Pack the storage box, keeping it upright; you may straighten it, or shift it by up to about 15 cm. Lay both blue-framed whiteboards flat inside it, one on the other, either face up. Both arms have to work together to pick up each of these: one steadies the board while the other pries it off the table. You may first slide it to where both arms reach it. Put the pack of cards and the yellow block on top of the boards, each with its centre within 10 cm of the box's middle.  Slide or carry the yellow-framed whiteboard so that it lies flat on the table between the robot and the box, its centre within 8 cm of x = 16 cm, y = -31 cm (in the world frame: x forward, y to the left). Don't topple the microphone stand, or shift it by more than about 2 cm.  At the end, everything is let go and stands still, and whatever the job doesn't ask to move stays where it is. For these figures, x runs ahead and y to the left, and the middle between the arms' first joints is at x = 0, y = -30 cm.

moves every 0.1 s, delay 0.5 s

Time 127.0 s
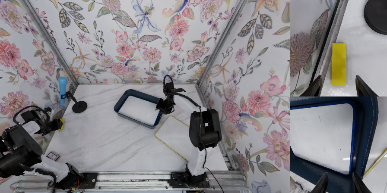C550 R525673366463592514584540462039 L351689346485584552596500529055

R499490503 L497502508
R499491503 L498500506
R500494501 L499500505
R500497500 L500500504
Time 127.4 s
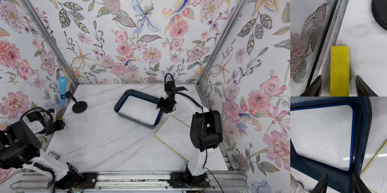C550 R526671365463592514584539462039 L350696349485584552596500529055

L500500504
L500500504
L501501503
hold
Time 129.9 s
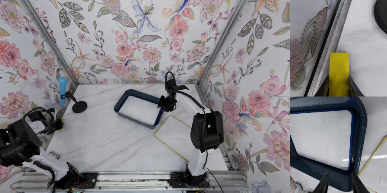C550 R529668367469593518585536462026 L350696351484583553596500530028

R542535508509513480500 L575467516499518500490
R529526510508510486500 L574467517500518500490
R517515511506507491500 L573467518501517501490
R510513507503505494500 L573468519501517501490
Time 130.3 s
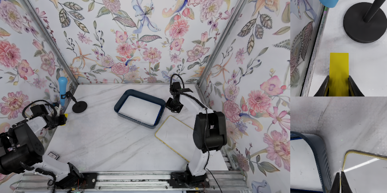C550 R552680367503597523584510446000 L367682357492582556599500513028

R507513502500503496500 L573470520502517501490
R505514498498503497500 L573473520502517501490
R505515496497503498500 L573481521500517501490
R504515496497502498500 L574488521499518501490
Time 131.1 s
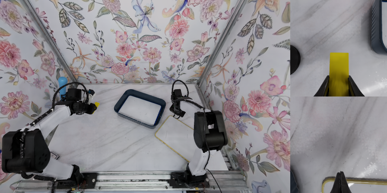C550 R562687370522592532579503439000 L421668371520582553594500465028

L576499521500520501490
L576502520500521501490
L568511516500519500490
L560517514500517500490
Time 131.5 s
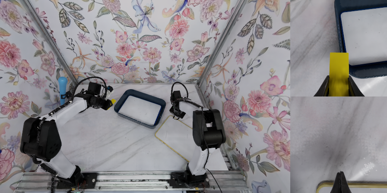C550 R563690369524593529578500437000 L448668378531583547583500445028

L538527509499511500490
L522531508499507500490
L512531508500503500490
L512529511502502499490
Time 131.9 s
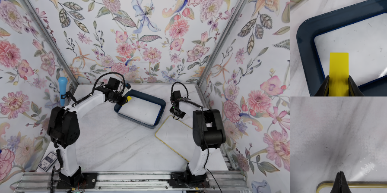C550 R563690369524593529578500437000 L474671386540583540570501429028

L511526511503502499490
L509524510503501499490
L508519507
L507514506
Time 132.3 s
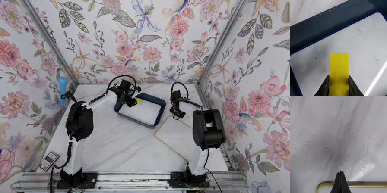C550 R563690369524593529578500437000 L484682388542584533564499423028

L505509505
L503506504
L502504503
L501503502
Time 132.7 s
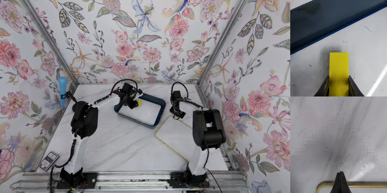C550 R563690369524593529578500437000 L486691390543584534563499423028

L501504501
L501504501
L501504500
L500503500
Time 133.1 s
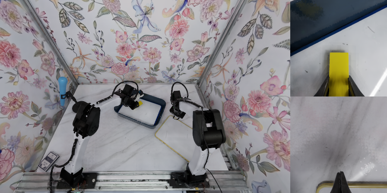C550 R563690369524593529578500437000 L487692391543583535563500422028

L500503500
L500503500
L499503499
L499502499
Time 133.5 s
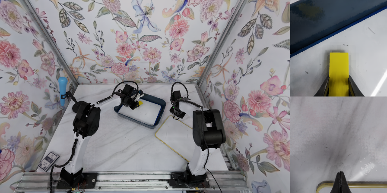C550 R563690369524593529578500437000 L487693392544583535563500422028

L499502499
L499502499
L499502499
L499502499
L499502499
R500501502501500500500 L499502499499500500514
R499502503502500501500 L499502499
R498506503 L499502499499500500519
R497510502 L498502499499500501507
R496512502 L497495497
R496513500501500500500 L495487496
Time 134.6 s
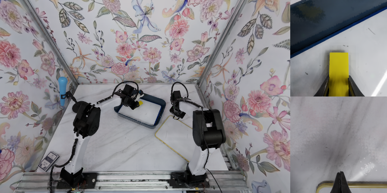C550 R563690369524593529578500437000 L488693392544583536563500422029

R494511499501499500500 L490469492
R490509497 L486450488
R487507496501496500500 L481433485499498500500
R485504496502495500500 L481418485501497498500
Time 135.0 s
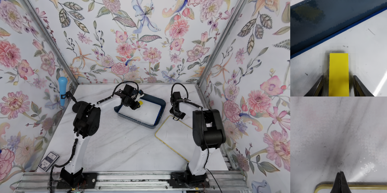C550 R563693368524593529578500437000 L488693392544582536563500422047

R482502494503491500500 L470418483500484496500
R477503491502487501500 L460427479497471495500
R472503487501482501500 L450444471493461496508
R471502486500480501500 L446461467490456496508
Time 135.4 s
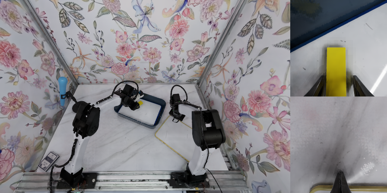C550 R562695366524593529578499438000 L485691387541586530562498422047

R470502484500479501500 L444471466489453496507
R471502483499478501500 L444474467490451495500
R472503481499478501500 L444473468492450495506
R472503481500477501500 L444472468493450495500
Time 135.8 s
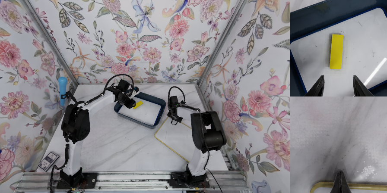C550 R558695365523591535583501445000 L476674380535588533576494435051

R472503480500477501500 L444473467494449496506
R472503480500477501500 L444477466495449496500
R472503479499477501500 L443481464495449497505
R473503478499477501500 L443484462495449497500
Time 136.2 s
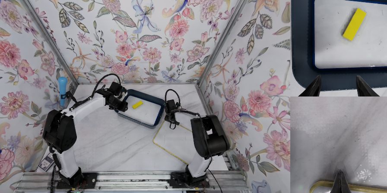C550 R551695359517590540592500461000 L460673368521593531596487474059

R474503478499477501500 L443485462495449498506
R475504476499477501500 L443487460496449498500
R476505475499478501500 L443489459496449499506
R477505474498478501500 L443491458497449500500
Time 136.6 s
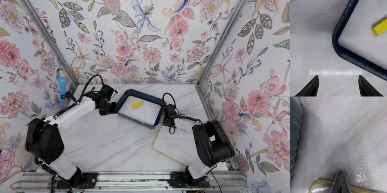C550 R545695353510589544598499480000 L444670357508596528597486522066

R479506473497479501500 L444492457497450500505
R481506474497480501500 L444494456497450501500
R485504480497484501500 L445496456497450502506
R489503485496487501500 L446498455497451503500
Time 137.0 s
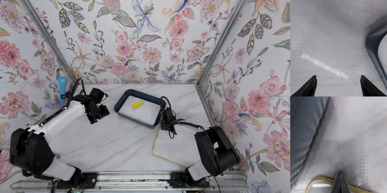C550 R539695348502588547600498499000 L428669346497598522575488565073

R493500496497491501500 L446500454497451504506
R495497503498494501500 L446501453497452504500
R496496505498496502500 L447502453497452505500
R495495507498497502500 L448503453496453506500
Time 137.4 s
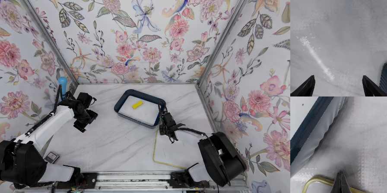C550 R535695342494588547599498516000 L411671335488599511535493593080

R495495507499498502500 L449505453496454507500
R495496507500498502500 L450506453496454508500
R495497506500498502500 L450508452495455509500
R495497506501498502500 L450510454495455509500
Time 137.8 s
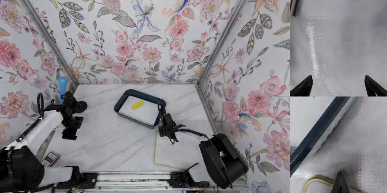C550 R534695341492589545598498521000 L394674322484599498486499599085

R494497506501498502500 L453513459495459510500
R494497507501498502500 L457514463495463510500
R495497507 L468510472496473509500
R496497506 L476506480497480508500
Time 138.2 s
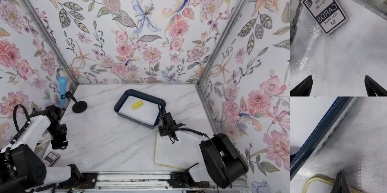C550 R535695341491589544598499522000 L378678308484598485441503581085

R498498503 L487500487498488507500
R498499502 L493497491499493505500
R499499502 L497495493499496504500
L499495492499497503500
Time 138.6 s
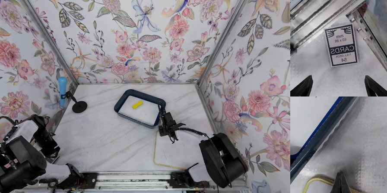C550 R534695341490590543597499523000 L364684297488595473414504551085

L500495492498497503500
L500495491498497503500
L500494493499498502500
L500494494
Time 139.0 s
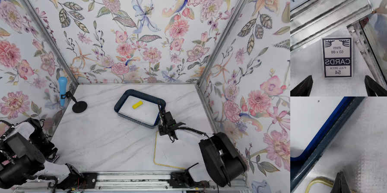C550 R533694342490589544597500524000 L361685296487595472411501545085

L501495496
L502496498
L502499499
hold
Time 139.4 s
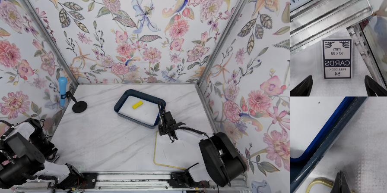C550 R533694342490589544597500524000 L361685295486594470410500543085

hold
hold
hold
R500495500 L499506498
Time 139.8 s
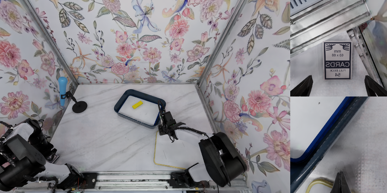C550 R533694342490589544597500524000 L361684294485594470409499542086

R500489500 L498512496
R500479499 L496520494500499500500
R501471497 L493526495
R502472496 L490528497
R502478494 L490529498
R503490492 L489524501502501502500
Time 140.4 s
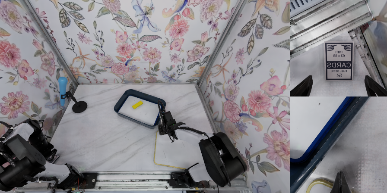C550 R533693343489589545597500524000 L362685292487594469409501542086

R504497491497500499500 L489519502502502502500
R503497493 L490512504502502502500
R502496496 L492508504
R501495497 L494506504
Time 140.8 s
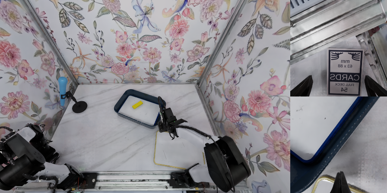C550 R532685345489588547597500524000 L362693289488594468408502540086

R501495498 L496505502
R501495498 L496505502
R501496499 L497505501
R500498499 L497504501
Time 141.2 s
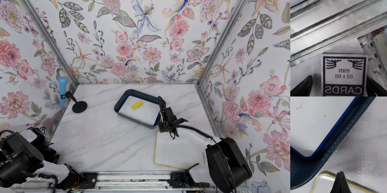C550 R533686343490589544597499524000 L360696289487594469408500540086

L498503501
L498503501
L498503501
L498503501
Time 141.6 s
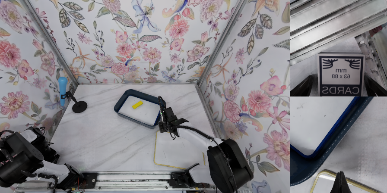C550 R533684343490589544597500523000 L360697289486594470409500541086

L498503501
L498503501
L498503501
L498503501
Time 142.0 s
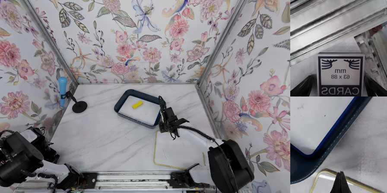C550 R533684342490589544597500523000 L360697289486594470409500542086

L498503501
L498503501
L498503501500499501460
L498503501500499501460
L499501502501499500460
L500500501500499500460
L500500501500499500460
L500500501500499500460
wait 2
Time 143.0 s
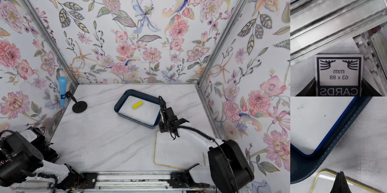C550 R533684342490589544597500523000 L359697289486594469409500542063

hold
hold
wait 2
R510498496499502500500 L500493501
R520495491499503500500 L500486501
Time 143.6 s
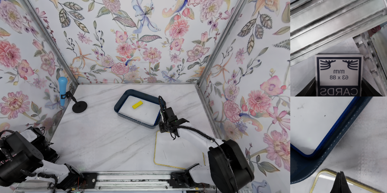C550 R533684342490589544597500523000 L359697289486594469409500542063

R543494478498507499500 L506471505501505499490
R562496466496509498500 L512457508502510499490
R574506454493510498500 L531453519503523498490
R575512450492509498500 L549455526503534495490
R571519448493506499500 L563464529501542492490
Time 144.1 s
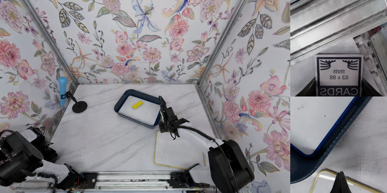C550 R535683343489589545598501522000 L359696289486594469409500541063

R566521449494504500500 L566470528500543491490
R562524451497503500500 L564473527500543492490
R557525455499501501500 L562474528501543493490
R548527461501499500500 L561474528501543494490
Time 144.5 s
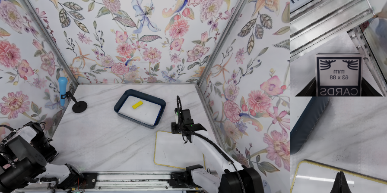C550 R559678335498587549600501504000 L365685296479595475418497556063

R540526469503496500500 L560475528502543494490
R524522482503493499500 L559477528501543494490
R513517491504492499500 L559480529501543495490
R502511499504491499500 L559483530500544496490
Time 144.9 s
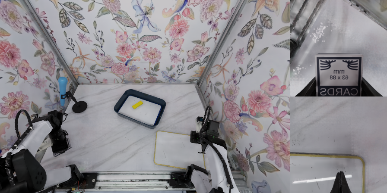C550 R586682320508587548599499484000 L385679307475596485453502588063

R496509501503493501500 L559484530500545496490
R493508500501495502500 L558484531501546496490
R491509500500496503500 L559484533502546496490
R490509498500497504500 L560485535503547497490
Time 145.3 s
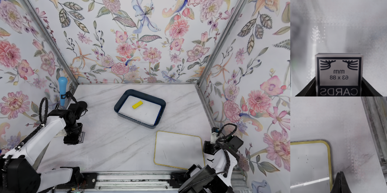C550 R600688311512587548598498479000 L404673319475597499498501600063

R490510498500498504500 L562486537504548497490
R491508498499498504500 L562487538504549497490
R495505499499499503500 L562488538505549496490
R498502500 L563488538505550496490
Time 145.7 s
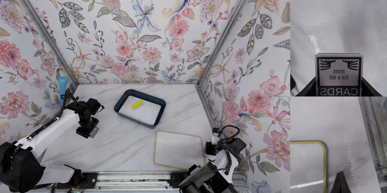C550 R601688312512585551598496483000 L423670329478597508542502591063

L564489537506550496490
L566489538507551497490
L567490538507552497490
L568490538508552497490
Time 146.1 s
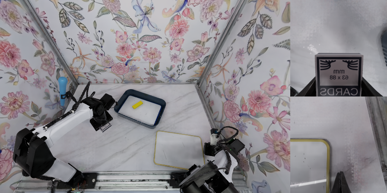C550 R599690311509585551599499485000 L441669340485597516578502562063

L568491538508552496490
L568492537509552496490
L569492536509553495490
L565498533509549495490
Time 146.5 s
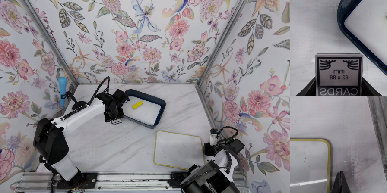C550 R599690311508586551599499486000 L459670351494597522598501520063

L561504530509546495490
L544514521507533495490
L532521514506522495490
L523522510505513495490
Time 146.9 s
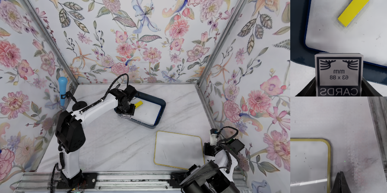C550 R599690311508586551599499486000 L477672362506597525597500474063

L520524510506509494490
L520522510505506494490
L519520510505505494490
L519511510505505493490
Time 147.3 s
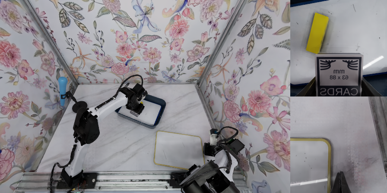C550 R599690311508586551599500486000 L489680369515596523583501444063

L518504509505505493490
L516501507504505494490
L515501505503505495490
L513501503503504496490
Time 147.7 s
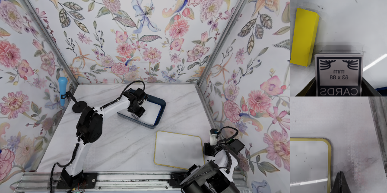C550 R599690311508586551599500486000 L490691371514596523581502442063

L512501502502504496490
L511500501502504496490
L511500501502504496490
L511500501502504496490
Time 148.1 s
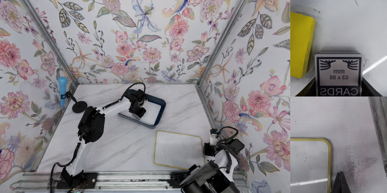C550 R599690311508586551599500486000 L492693372517595526581502441063

L509500500501504497490
L508500499500503498490
L505500498
L503500499
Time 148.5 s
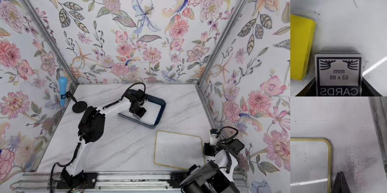C550 R599690311508586551599500486000 L492693373518595527581501441063

L503499499
L502500499
L502499499
L502499499
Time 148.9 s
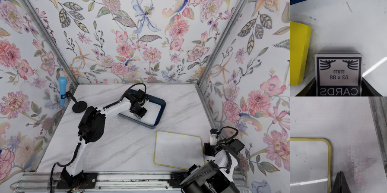C550 R599690311508586551599500486000 L494693373520594527579501439063

L502499499
L502499499
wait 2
L498500501
L497500501
L498500501
